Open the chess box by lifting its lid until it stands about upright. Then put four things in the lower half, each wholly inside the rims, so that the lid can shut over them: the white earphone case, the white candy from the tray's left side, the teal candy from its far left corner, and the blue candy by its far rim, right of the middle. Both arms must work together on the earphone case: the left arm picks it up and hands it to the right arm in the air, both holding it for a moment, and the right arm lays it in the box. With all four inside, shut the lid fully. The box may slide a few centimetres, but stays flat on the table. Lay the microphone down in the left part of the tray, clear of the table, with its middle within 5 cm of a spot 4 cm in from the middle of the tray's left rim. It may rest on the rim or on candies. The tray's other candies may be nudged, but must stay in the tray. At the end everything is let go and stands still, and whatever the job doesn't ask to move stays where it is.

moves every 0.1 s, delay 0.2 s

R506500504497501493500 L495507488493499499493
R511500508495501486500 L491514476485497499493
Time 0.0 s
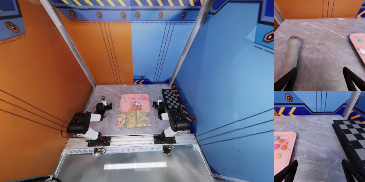C549 R564706381512539591599494490092 L413706379500546589600501499090

R516496515493502479500 L485510468483495498500
R520491522493503475500 L481504463483494498500
R523491523493504473500 L480503462483493497500
R524493522492505472500 L480505460483493497500
R525496520491505472500 L482506461483494497500
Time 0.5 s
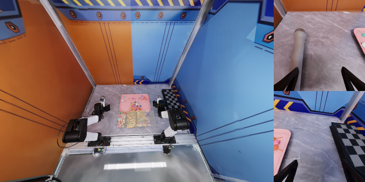C549 R567704387520540589596474491092 L408705371496556583600500505085

R526494521491505472500 L481503463484494496500
R526493521492505472500 L482500465485494496500
R527492521492505471500 L482496468486495497500
R527492521492506472500 L483495469487496498500
R526491522492506472500 L483496469487496498500
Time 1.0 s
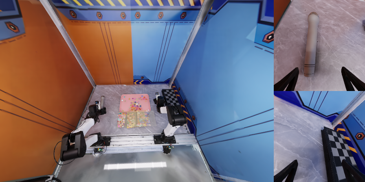C549 R574704395535539585582444492092 L400704358490569572599497516085

R526490523493506472500 L483497468488496498500
R526491522493505473500 L483496468488496498500
R527490521494505472500 L483496470489497498500
R525487520495505474500 L485495473490497498500
R521486517498505478500 L490496479492499498500
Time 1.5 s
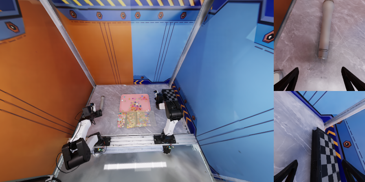C549 R582704404550533580557418499092 L390703345485579560596498527085

R518485516499504481500 L493496483494500499500
R517486514499504483500 L493495487496500499500
R516486514499504485500 L492494489497499500500
R514487512500504487500 L493492492
R512489509501504490500 L495492496
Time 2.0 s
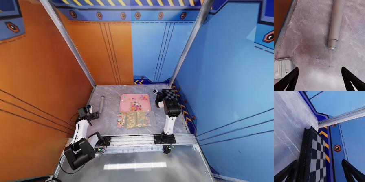C549 R586703408557526578539408502092 L387704339485584552595498530085

R511492508502504493500 L495492497500499500500
R510495508502504495500 L494491498
R510496509502504496500 L492490499501498501500
R509496509502503496500 L491490499
R509495507502503497500 L494492500
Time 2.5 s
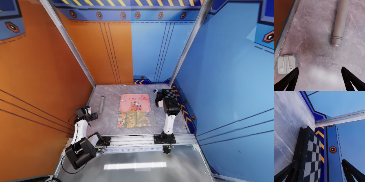C549 R588703411560522577531405503092 L384703337484585551595499533085

R508494505503503498500 L496493500
R507493504503503499500 L499494501
R506494504503503499500 L499494502
R506494504503503499500 L499494502
R506494504503503499500 L499494502
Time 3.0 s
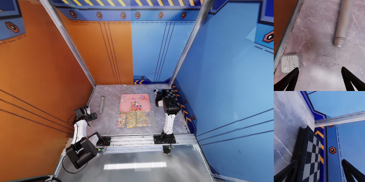C549 R589703412560521577529404504092 L383703336483584551594499533085

R505495503503502500500 L499495501
R504497502 L500497500
R502499501
hold
hold
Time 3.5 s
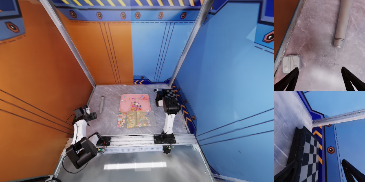C549 R591701413562519576529404501092 L383702337483584551594499533085

L500498501
L500498501
L493499500502502501500
L486499499504505502500
L476501495505504503500
L471503494505504503500
L469505492505504503500
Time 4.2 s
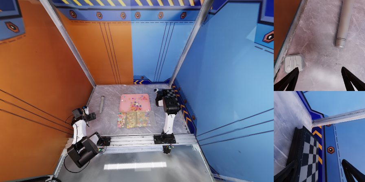C549 R591701413562519576528404501092 L377701334482583553594499534085

L471506492504504503500
L479504496504504503500
L483503499504504502500
L485502500503503502500
L484502498503502501500
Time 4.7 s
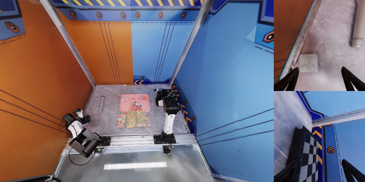C549 R591701413562519576529404501092 L368703329480581555594499535085

L486501499503501502500
L490500501503501502500
L493501501502501501500
L493502500501500500500
L492503498
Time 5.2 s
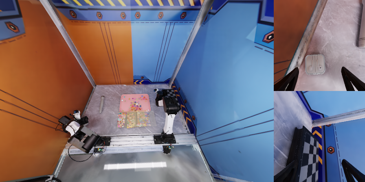C549 R591701413562519576529404500092 L363704327479580556593500536085

L492503498501499499500
L492503498501499499500
L495503500
L497502502
L499501503
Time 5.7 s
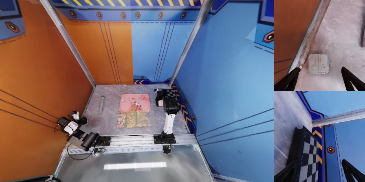C549 R591701413562519576529404500092 L360704326478580555592499538085

L499501503
L499501503
L499501503
L499501502
hold
hold
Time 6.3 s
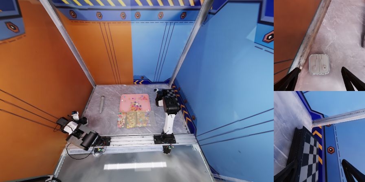C549 R591701413562519576529404500092 L360705326479580556593499538085

hold
hold
hold
R502505499501500500500 L493505503501497502493
R503510499503500500500 L485509507503495505493
R506516499 L486521508502495505500
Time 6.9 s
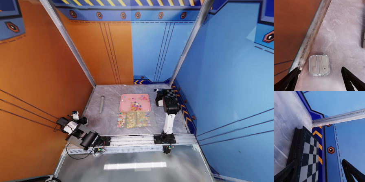C549 R590702413562519576529404500092 L358704327477579557593500538080

R510518498501500500500 L492532506501495503500
R513513497 L498535503499496500500
R512507496500500500500 L500530501499497500500
R508503497 L499520500
R506501497 L503517498499498500500
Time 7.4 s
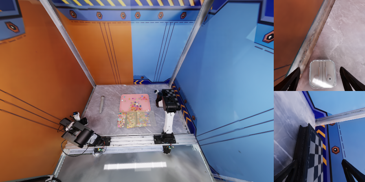C549 R594708413562519576530405500092 L356715329475578557592500540078

R505501496 L506516497498498498500
R505501496499500499500 L508517496497498497500
R505501495 L508515495497498497500
R503500495 L508512495497498497500
R503499495 L507509496497498498500
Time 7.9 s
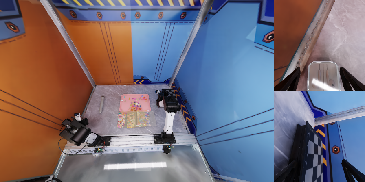C549 R595708413562519576530405500092 L357718329475578557591499540078

R503497495498501499469 L506509496497498498500
R504494495498501498469 L506509496497498498500
R504491495499501498460 L506508496497499498500
R505485496501501498460 L506507496498499498500
R505484496501502498460 L504505497
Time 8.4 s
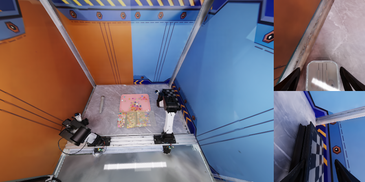C549 R595709413561521576530405502051 L357719328475579556591499541078

R505483496502502498470 L502503498
R506482496502502498484
R506481496503502498500
R505482496502502498500
R505482496502502498500 L500499501500500500472
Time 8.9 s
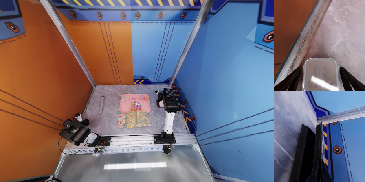C549 R595710413561522576531405503003 L358721327476580555591499542078

R505484496502501498499 L500499501500500500472
R503490496 L500500501500500500484
R500497497 L499499500500500500492
L499499500500500500492
L500499500500500500492
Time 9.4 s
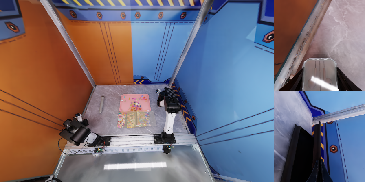C549 R597705412562519576531405500002 L358721328476580555591498542059

hold
hold
hold
hold
R499505499497500504504 L500489500500500500504
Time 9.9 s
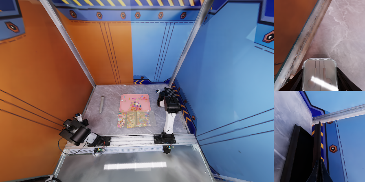C549 R597705412562519576530405500002 L358721327476580555591498542059

R499508498495500509500 L501478499
R499504496494500515500 L500463500
R500502496494499520500 L498453501
R499499498494499523500 L504453501501500498500
R498499499494498525500 L513458500500500495500
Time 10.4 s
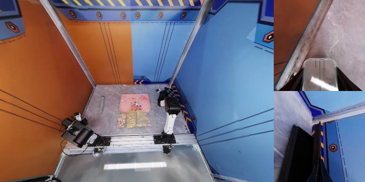C549 R597701411561526575539408500002 L357709328474579556591500542059

R496498500495498526500 L525465502502501491500
R494498500495497526500 L532467506505501490500
R495498501496496526500 L539472509509501487500
R495497502496496527500 L544475513512500486500
R499497502496495528500 L546477515514499484500
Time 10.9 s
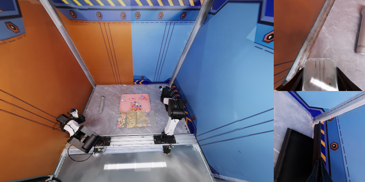C549 R600693410554540574560420500002 L365695330479578560591492541059

R501497502496495528500 L547479516514498483500
R502498501497494529500 L547485514512499482500
R503498501498495529500 L547490513510499481500
R503499501498495529500 L546491512507501480500
R503499501498495530500 L545490512505502481500
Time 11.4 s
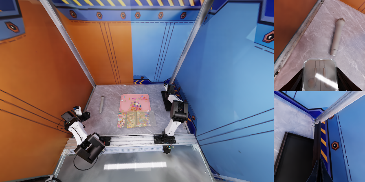C549 R606687411543551574576435500002 L380688336490570571589475538059

R504499501498495530500 L545490513503504481500
R505500502498495530500 L544488514502505481500
R507502504498496529500 L543485515500506481500
R510503505499497529500 L542481516500506481500
R511504505499497528500 L542480517499506480500
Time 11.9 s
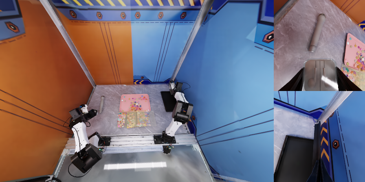C549 R613682410527561574590457502002 L398686342511569572584455531059

R513504505500498528500 L542483516497506478500
R512504506500498525500 L543484515495505477500
R512504506501499523500 L544483516495505476500
R510504507501500518500 L545483515493504476500
R510503507501501514500 L545481516492503476500
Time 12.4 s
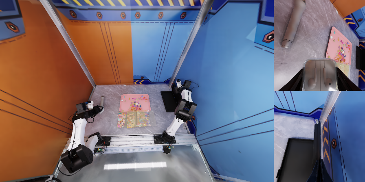C549 R623680410512566574598480503002 L416683348538568563571435527059

R505503507501501511500 L544481518490502478500
R502504507501501509500 L544482518489503479500
R500504506501501508500 L544483517488503481500
R500504506501501508500 L544484516486503482500
R500504506501501508540 L545484516485503483500
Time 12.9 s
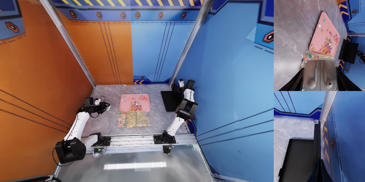C549 R625680411509566574599483503002 L434681354558566548555425537059

R500503506501501508540 L545485516484503483500
R497499502499501509533 L545486515483504483500
R493498496496501509510 L545486514482504483500
R486487495497500510540 L545486514482504484500
R482475495500500510537 L545487512481503484500
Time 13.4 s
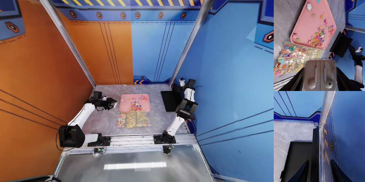C549 R625677412507565576599488501050 L450679360571563531545425549059

R471478493503499512520 L545488511480503485500
R461483491505498514500 L544489511480502486500
R453489485505498515500 L545489512480502488500
R447490485506497516500 L545489511480502489500
R447491486506497515500 L544489512480502490500
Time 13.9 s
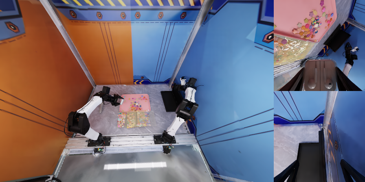C549 R618671409499565576600502500086 L468678366581557514536433565059

R449492486507498515500 L543491510479501491500
R451492486507498515500 L543492510479501492500
R452492486507498515500 L543493508478501492500
R453491487507498515500 L544492509478502492500
R452492486507498515500 L543493508477502492500
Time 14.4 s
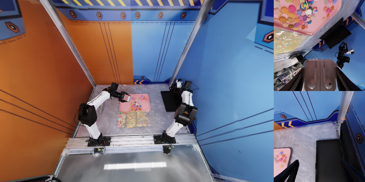C549 R599671402484559579597523502086 L487676373587550499532447578059

R452493486507498516500 L542494508478502493500
R452493486507498516500 L540495507479502494500
R454493486507498516500 L533496507484502495500
R454492486507498515500 L527497506489503495500
R454492486507498515500 L515498502492502496500
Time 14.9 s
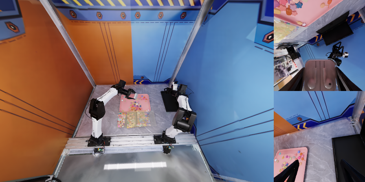C549 R582670395472551581591542505086 L503675378590543489530460587059

R455492486507499515500 L507498500494502497500
R455493485507499515500 L502499498495501498500
R457493485507499515500 L502498498497501498500
R457493486507500515500 L502500498497501498500
R458492486507500516500 L501500498497502498500
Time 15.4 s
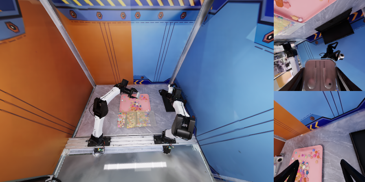C549 R566670389462542583582556509086 L506675379590541487530463588059

R459492486507501516500 L501500498498502498500
R462492486508502515500 L501501499
R463492487508503515500
R464491487508503515500
R465490487509503515500
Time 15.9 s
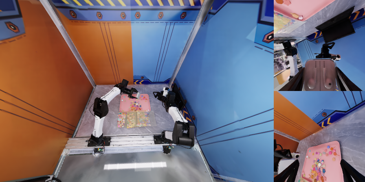C549 R546670382451529582568572515086 L506675378591539485530465588059

R466490487509504516500
R467489486509504516500
R468488486510505517500
R469487486510505517500
R470487486510505517500
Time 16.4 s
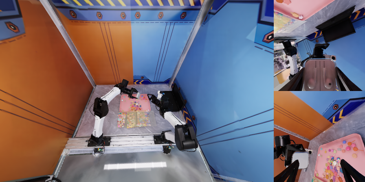C549 R529670375445516582553583519086 L506675378591539484530465589059

R483489492508506513500
R487494493506505511500
R489496493505505509500
R487500491504504508500
R491501492503503506500
